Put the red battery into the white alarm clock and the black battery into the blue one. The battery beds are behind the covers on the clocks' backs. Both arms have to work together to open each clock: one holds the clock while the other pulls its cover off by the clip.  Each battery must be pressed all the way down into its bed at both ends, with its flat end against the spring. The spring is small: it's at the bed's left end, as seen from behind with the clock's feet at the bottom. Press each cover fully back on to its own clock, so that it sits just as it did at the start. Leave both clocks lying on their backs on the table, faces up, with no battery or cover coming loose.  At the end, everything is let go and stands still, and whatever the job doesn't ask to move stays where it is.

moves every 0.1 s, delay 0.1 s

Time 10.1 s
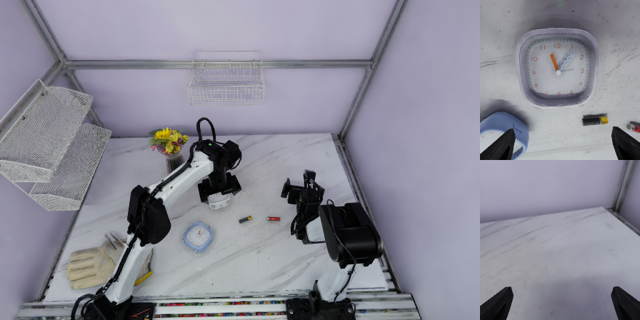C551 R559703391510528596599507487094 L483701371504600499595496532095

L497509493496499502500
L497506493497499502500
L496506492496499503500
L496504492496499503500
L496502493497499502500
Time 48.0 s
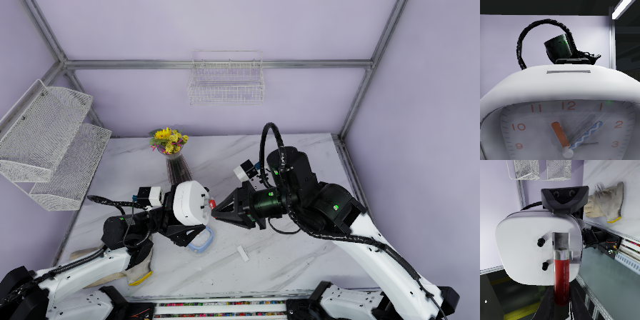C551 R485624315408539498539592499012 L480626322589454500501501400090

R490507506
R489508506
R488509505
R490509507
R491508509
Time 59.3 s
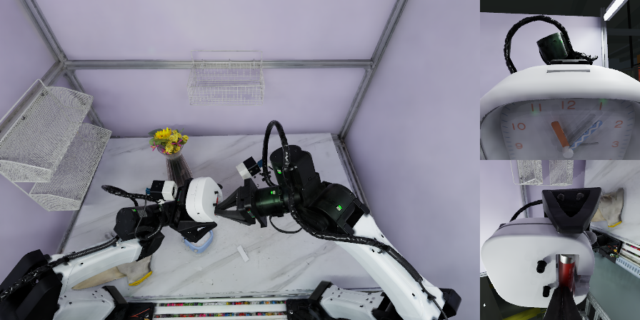C551 R486622317407538502538593499000 L488623322588454492493503400090

R495504500498498499500 L504488499
R495504500498498499500 L504488499
R495504500498498499500 L504488499
R495504500498498499500 L504488499
R495504500498498499500 L504488499
R495504500498498499500 L504488499
R495504500498498499500 L504488499
R495504500498498499500 L504488499
R495504500498498499500 L504488499
R495504500498498499500 L495495499499498498490
R495504500498498499500 L487501500498495499490
R506508501499497495514 L479508500498493500490
R519511503501495491506 L473512501498491500490
R521521505504495487500 L480506500499494499490
R518527503507494485500 L487497499501496497490
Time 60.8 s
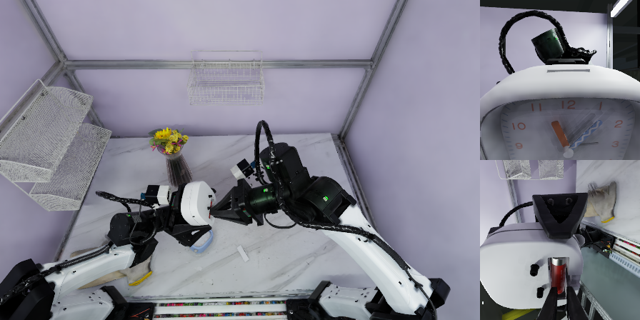C551 R485629319411545496545589497005 L483627322590456498497499400090

R510525497509492488500 L493496499501498498490
R506527499510492488505 L496499500
R506530502511493487505 L496499500
R506530504510494487505 L496500501
R507533506510494486500 L496500501
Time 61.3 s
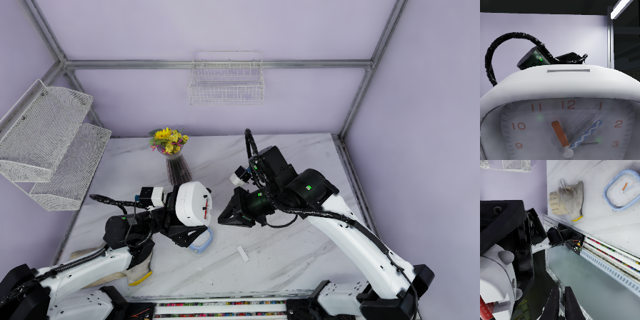C551 R487644320422562490562578506004 L481626321589455499499501400090

R508535508510494486500 L497501501
R509532507510494487500
R510533507510494486500
R511533508510493486500
R511530508510494487500
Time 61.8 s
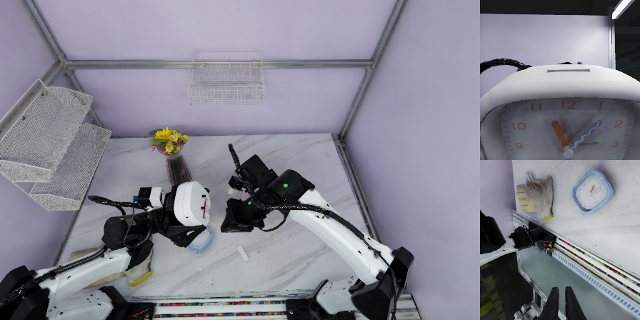C551 R489661322438577488576563517005 L481626322589454500500500400090

R513532509509494486506
R514533509510493486506
R513530509509494487500
R514531510510493486500
R514531512510493486500
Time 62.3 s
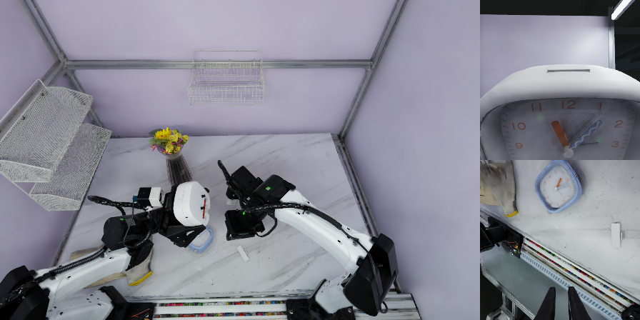C551 R493677323456589487585545528010 L480626321589454500500501400090

R514528513510494488500
R515530513510494487500
R516531513511494487500
R514528513510494488500
R515529513510494487500
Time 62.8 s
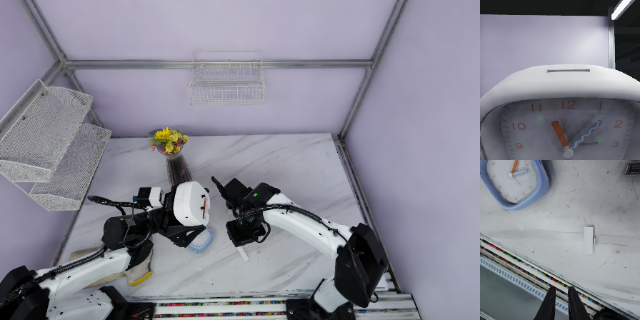C551 R499693324476596489588526539010 L480626321589454500500501400090

R514527515510494488500
R514525514510494489500
R510516513509496492500
R506512512508497494500
R503509511507498496500
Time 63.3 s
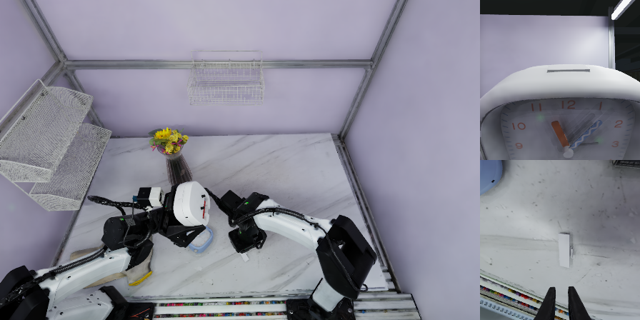C551 R504706326493600494588510547010 L480626321589454500500501400090

R503509509506499497500
R503507508505500498500
R501504508505500499500
R500502508505500499500
R500502507504500499500
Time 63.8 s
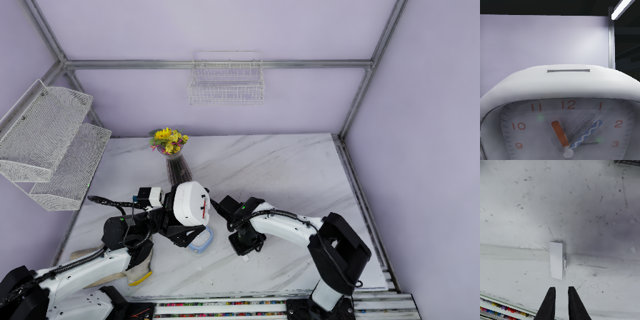C551 R505712327497600496587504550010 L480626321589454500500501400090

R501503507504500499500
R502502507504501499500
R501499507503501499500
R500496506503501500500
R500494506503501500500
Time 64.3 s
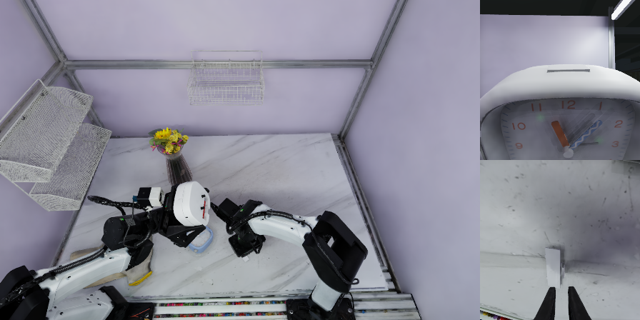C551 R505715327500600497586502551010 L480626321589454500500501400090

R499493506503501501500
R500493506503501501500
R500493506503501501500
R500493506503501501500
R499493505
R499493504
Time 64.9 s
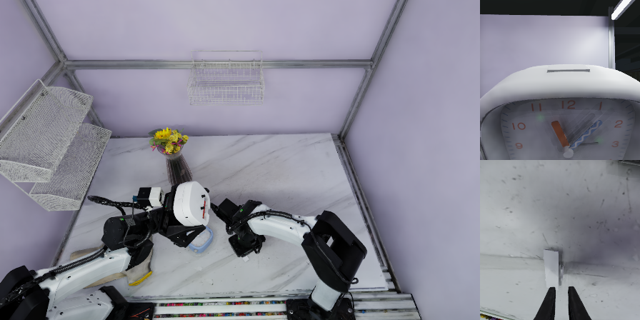C551 R506715328500600498586501551010 L480626321589454500500501400090

R498493504
R498493503
R498494502
R499496501
hold
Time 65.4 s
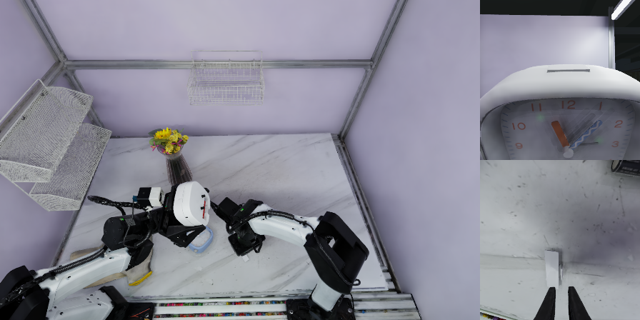C551 R505714328499600500586501551010 L480626321589454500500501400090

hold
hold
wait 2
R500506500
R500511499500501500500
R500514499
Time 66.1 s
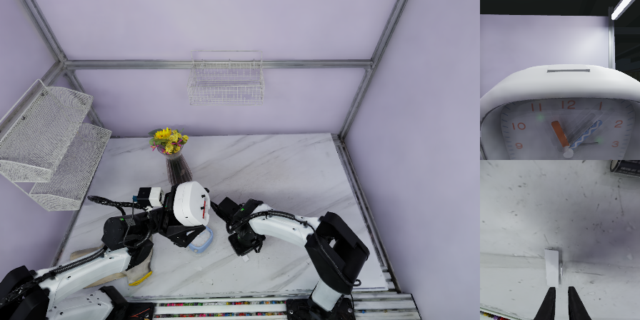C551 R505713328499600500586501551010 L480626321589454500500500400090

R501517498500502500500
R502516497
R502517497
R502518498
R503520498
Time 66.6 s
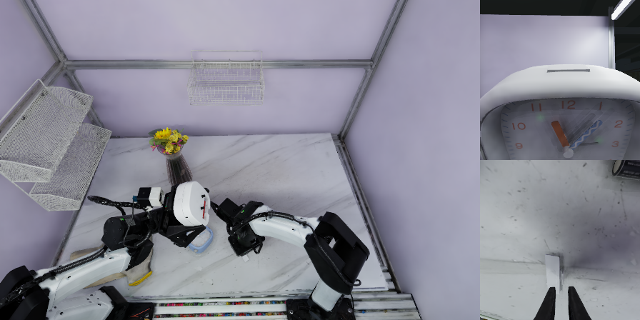C551 R504715329497600502587502550010 L480626321589454500500500400090

R503521497498501497500
R503518497498501497500
R504516496498501497500
R504514496498501498500
R504513496498501498500
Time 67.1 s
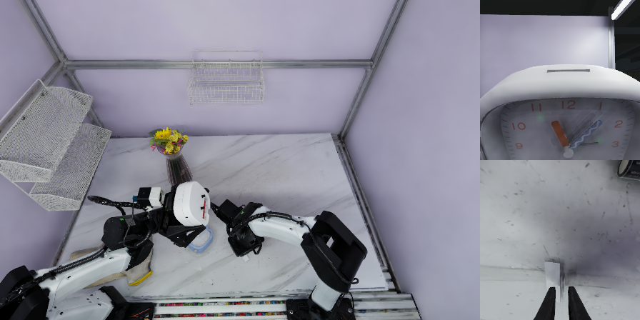C551 R504717329497600502587502550010 L480626321589454500500500400090

R505513496498500497500
R504513496498500497500
R504511496498500498500
R503508498
R501503499
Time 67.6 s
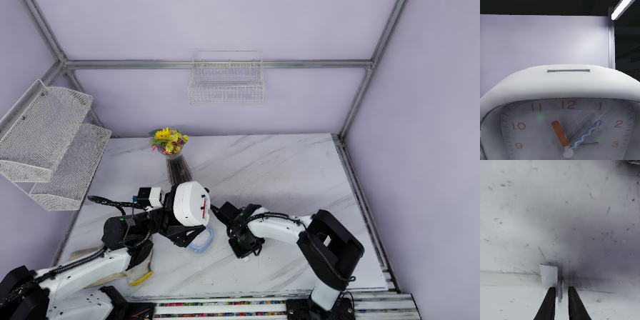C551 R505720328499600501587501550010 L480626321589454500500500400090

R500502499
R501502498
R501502499
R501502499
R501502499
R501502498
R501501498
R501501498
R501501499
R501502499499500499495
R501502499499500499495
R502501499499500499495
R502501500500500499495
R502502500
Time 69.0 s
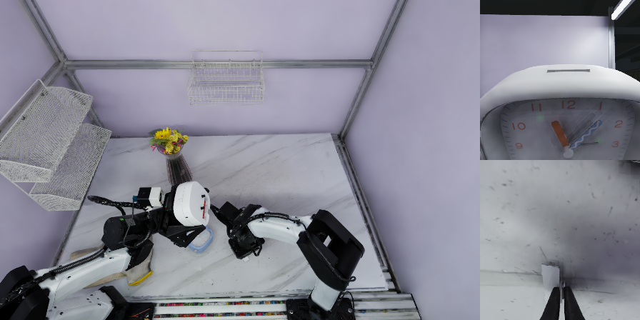C551 R505720328498600500587501550002 L480626321589454500500500400090

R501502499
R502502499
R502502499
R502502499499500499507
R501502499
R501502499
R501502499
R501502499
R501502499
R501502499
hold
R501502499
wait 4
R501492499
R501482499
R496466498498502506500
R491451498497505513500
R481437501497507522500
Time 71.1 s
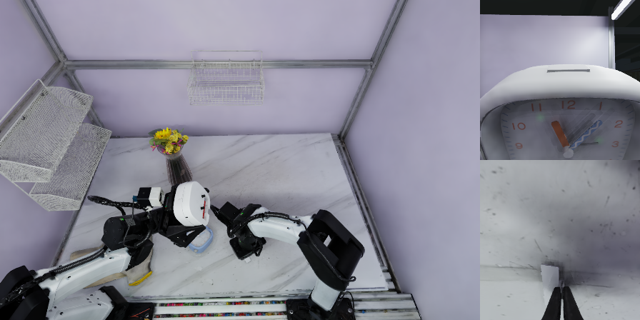C551 R506719327500600498587501549001 L480626321589454500500500400090

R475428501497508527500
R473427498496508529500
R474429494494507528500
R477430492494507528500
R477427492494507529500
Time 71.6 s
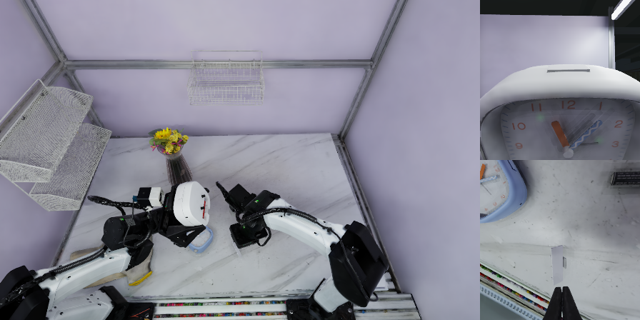C551 R500700328473596495589527538000 L480626321589454500500500400090

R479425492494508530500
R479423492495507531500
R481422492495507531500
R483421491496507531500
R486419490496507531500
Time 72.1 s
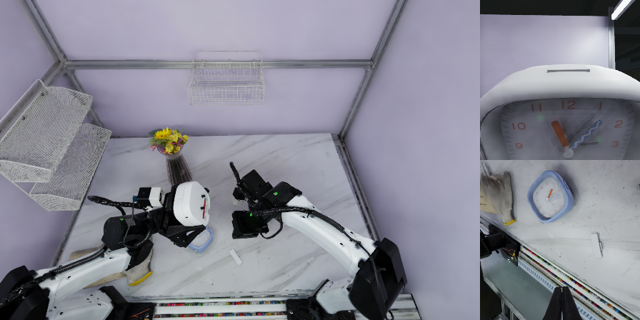C551 R495680327446584492581554524000 L480626321589454500500500400090

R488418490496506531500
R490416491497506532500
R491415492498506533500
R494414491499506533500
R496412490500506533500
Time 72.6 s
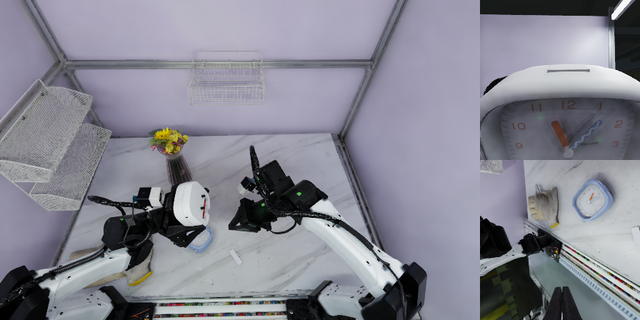C551 R493661325424564493564577507000 L480626321589454500500500400090

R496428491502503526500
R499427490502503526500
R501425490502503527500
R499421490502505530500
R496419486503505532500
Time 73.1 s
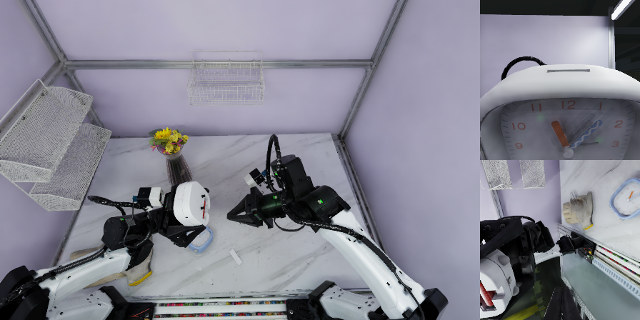C551 R492643325410543499543590495000 L480626321589454500500500400090

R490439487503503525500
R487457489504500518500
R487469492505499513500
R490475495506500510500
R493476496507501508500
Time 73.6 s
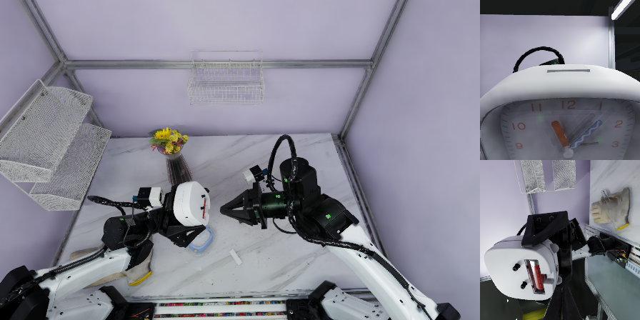C551 R488632323403525502525596490000 L480626321589454500500500400090

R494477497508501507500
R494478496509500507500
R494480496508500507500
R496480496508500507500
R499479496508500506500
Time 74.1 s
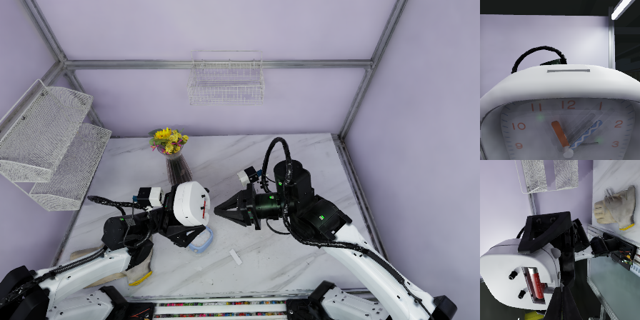C551 R485633322403524502523597489000 L480626321589454500500500400090

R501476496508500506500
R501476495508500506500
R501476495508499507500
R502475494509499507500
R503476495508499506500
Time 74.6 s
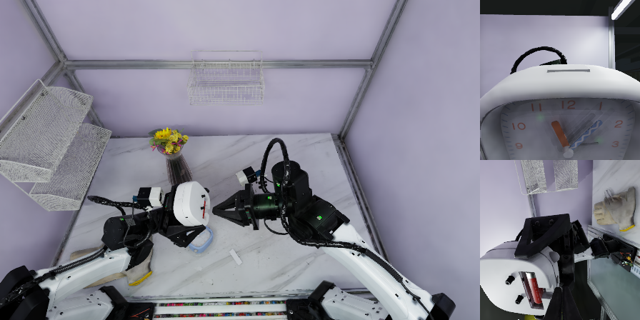C551 R484633323403523503523597490000 L480626321589454500500500400090

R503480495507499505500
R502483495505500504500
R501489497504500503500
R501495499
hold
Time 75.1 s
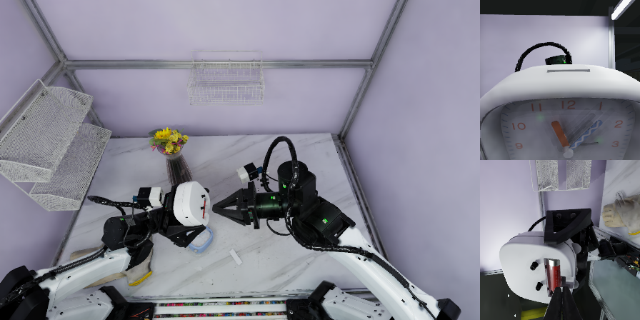C551 R484627321402518503518598496000 L480626321589454500500500400090

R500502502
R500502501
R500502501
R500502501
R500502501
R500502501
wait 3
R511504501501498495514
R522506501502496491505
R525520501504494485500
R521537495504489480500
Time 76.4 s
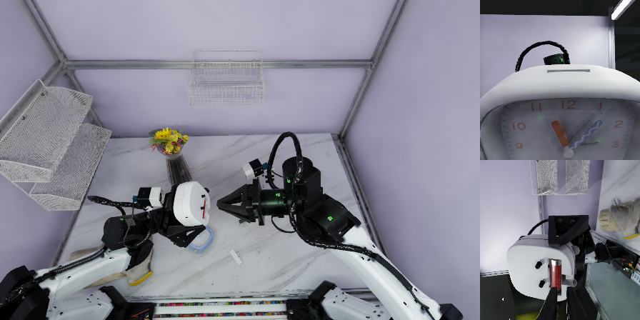C551 R489626324402521507521598500004 L480626321589454500500500400090

R512541491500489482505
R509548490499488480506
R510548491501488480506
R508536492502490484505
R509540494503491483500
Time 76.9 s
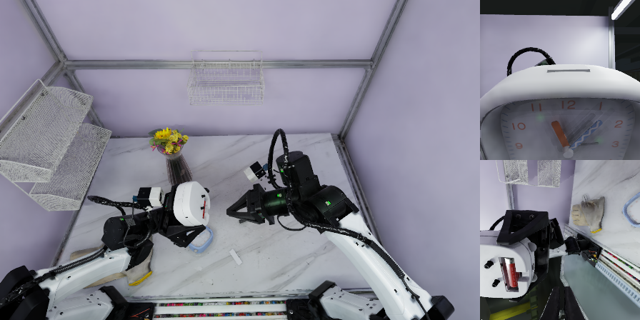C551 R493639324409542498542591508004 L480626321589454500500500400090

R510543495504491481500
R508535496503493484500
R507539497503493482500
R507543496504491480500
R506535495502492483500
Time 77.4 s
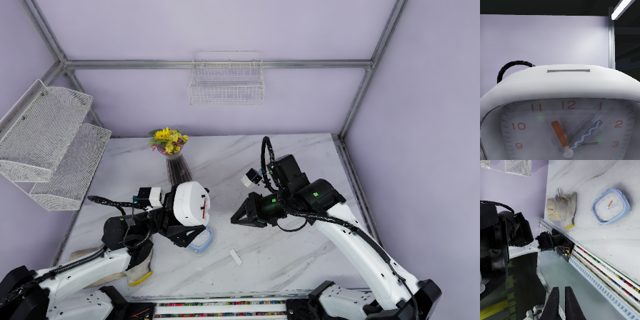C551 R495652324419559495557580518004 L480626321589454500500500400090

R507540497502492481505
R507544496503492480505
R506536495502493483500
R507542495502493481500
R509549496502493478500
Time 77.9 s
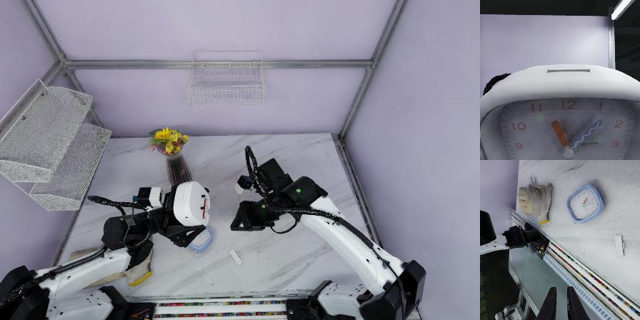C551 R495664325433574494570565530009 L480626321589454500500500400090

R509543494500494481500
R509547495500494480500
R510549496501494478500
R509541495500494482500
R508545496501494480500
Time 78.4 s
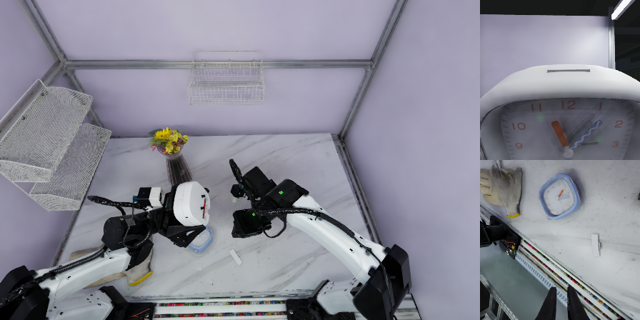C551 R496676326448585494578550538009 L480626321589454500500500400090

R509547498503493479500
R508540496502494482500
R509544496502494480500
R510546498503494479500
R509539496502495482500
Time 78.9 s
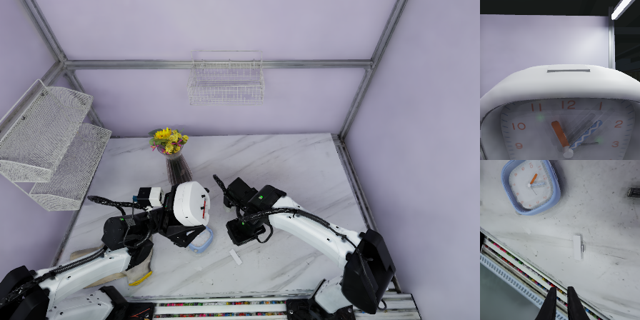C551 R496691326469595495583529548009 L480626321589454500500500400090

R511540496501495481500
R512536496502496482500
R511535496502495482500
R511530494501496485500
R512526494500498488500
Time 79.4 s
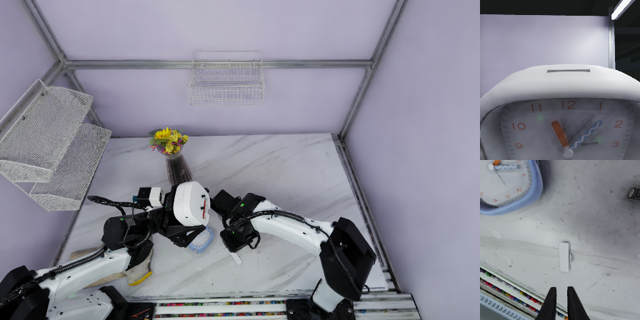C551 R496702327486599499583512555009 L480626321589454500500500400090

R512523494499499490500
R512523493498499491500
R512523492497499491500
R512522491497499491500
R511520491497499491500
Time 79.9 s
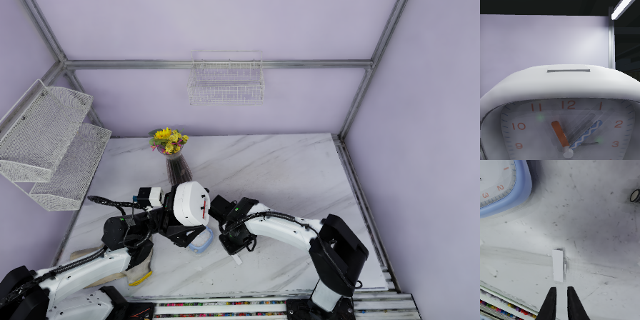C551 R496707328491600502583506556009 L480626321589454500500500400090

R511520490497499491500
R512520490496499491500
R513517490496500492500
R513514490496500493500
R513511489496500493500
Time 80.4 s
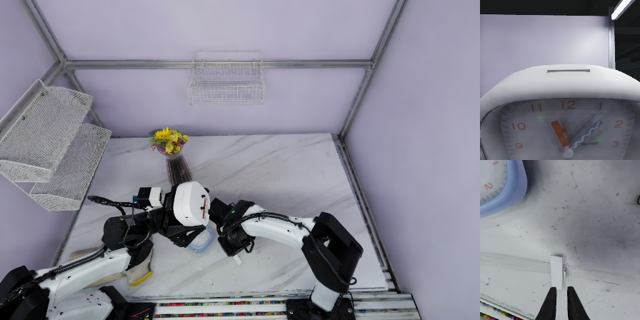C551 R496711328494600503582504557009 L480626321589454500500500400090

R513511489496500493500
R513511489496500493500
R513510489496500493500
R511509490496500494500
R509506493497500495500
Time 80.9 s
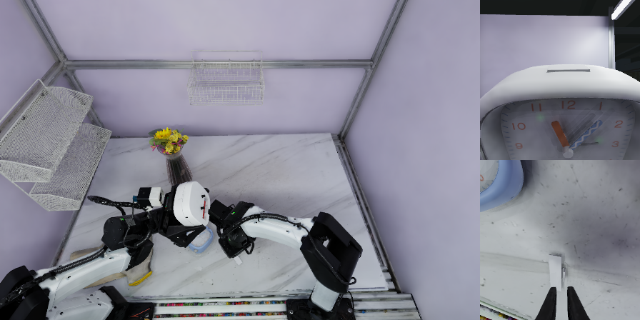C551 R497712327496600502582502558009 L480626321589454500500500400090

R506503495498501497500
R504501497
R502500498
hold
hold
